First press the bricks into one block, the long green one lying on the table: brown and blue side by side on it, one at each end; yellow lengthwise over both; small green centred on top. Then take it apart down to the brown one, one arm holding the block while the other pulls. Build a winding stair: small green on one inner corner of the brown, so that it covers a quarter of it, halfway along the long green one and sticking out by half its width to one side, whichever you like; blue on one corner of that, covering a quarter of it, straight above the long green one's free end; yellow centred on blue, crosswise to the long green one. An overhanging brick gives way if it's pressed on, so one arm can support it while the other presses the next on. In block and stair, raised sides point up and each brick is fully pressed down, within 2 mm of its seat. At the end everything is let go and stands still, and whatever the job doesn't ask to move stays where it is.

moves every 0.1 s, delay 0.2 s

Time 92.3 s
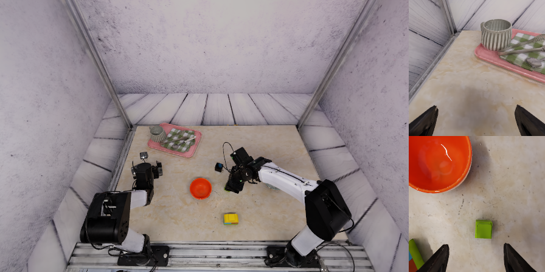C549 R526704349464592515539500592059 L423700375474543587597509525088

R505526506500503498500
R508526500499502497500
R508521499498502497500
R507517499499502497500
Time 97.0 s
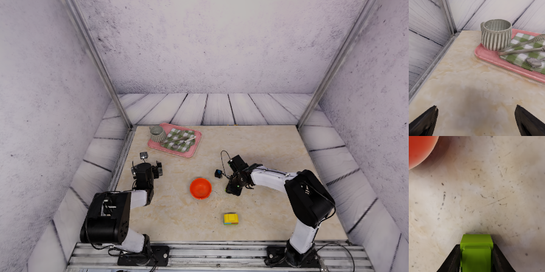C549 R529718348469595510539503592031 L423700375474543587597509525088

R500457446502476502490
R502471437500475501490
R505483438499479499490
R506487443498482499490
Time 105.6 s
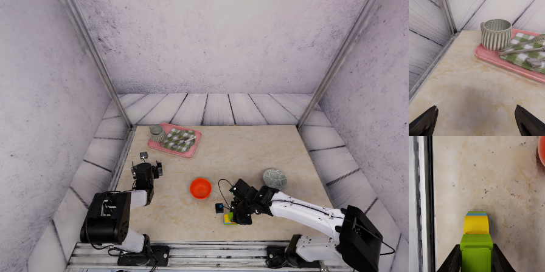C549 R527706310464593499499500600031 L423700375474543587597509525088

R551536473489500472490
R552537470487500470490
R556540468486501473490
R560541466486502477490
R561540467487502475490
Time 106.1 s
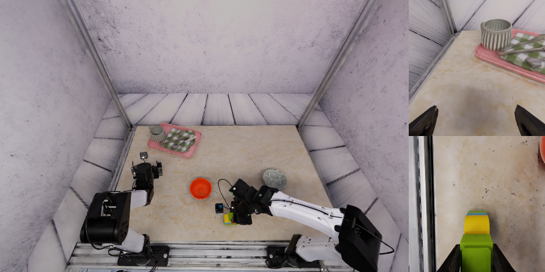C549 R527706310465594499499501600031 L423700375474543587597509525088

R560539467486501471490
R538527478490500479490
R518517488494500489490
R507508495498500496490
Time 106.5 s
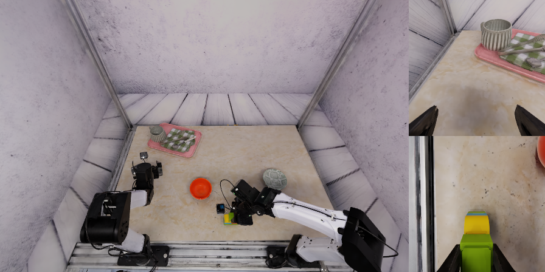C549 R528706310463593500499500600031 L423700375474543587597509525088

R496501502501500501490
R498502502
R499503501
R500503501
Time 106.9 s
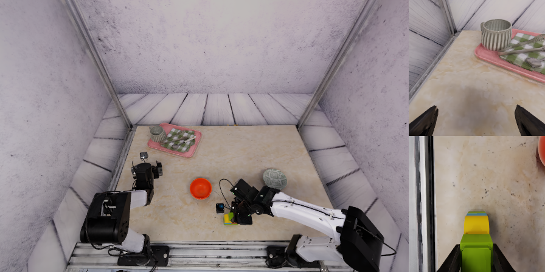C549 R527705310463593500499500600031 L423700375474543587597509525088

R500503500
R501503500
R501503500
R501503500
R501503500
R501503500
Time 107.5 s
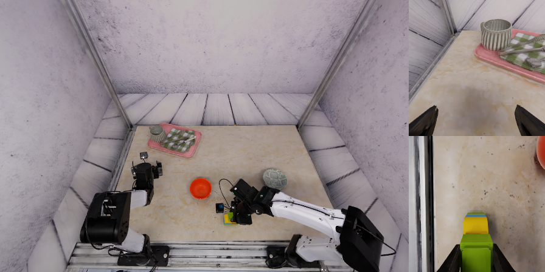C549 R527705310462593500499500600031 L423700375474543587597509525088

R502503500
R502503500
R502503500
R502503500
R503501498499500498490
R505498497498500498490
R505491498
R506484500
R504483503500500499490
R500484506501500502490
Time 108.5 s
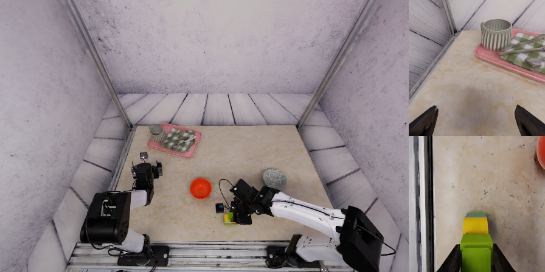C549 R528705310465594499499501600031 L423700375474543587597509525088

R498489504
R497491502501499503490
R496492501501499503490
R496494500501499503490
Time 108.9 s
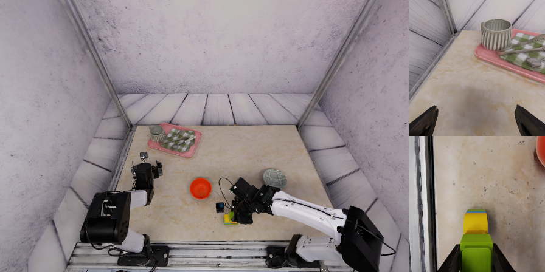C549 R528704310465594499499500600031 L423700375474543587597509525088

R496495500501499503490
R497496500
R498497499
R499498498
R499498498
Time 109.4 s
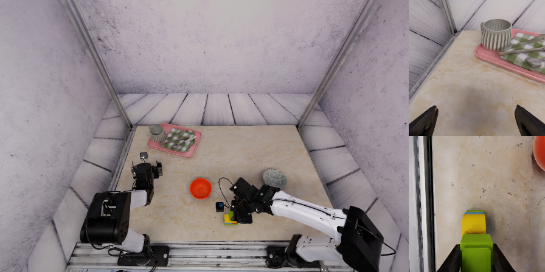C549 R528704311464593500500499600031 L423700375474543587597509525088

R499498498
R499497498
R499497498
R499496498
